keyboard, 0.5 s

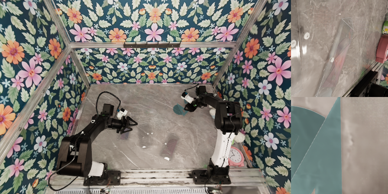R 320 874 591, -34 89 30, 70 3 71, 40. L -80 760 372, 86 51 9, 50 -86 9, 69. Camera 902, 0 78 62, 100 1 0

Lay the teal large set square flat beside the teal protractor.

R> f1 x11
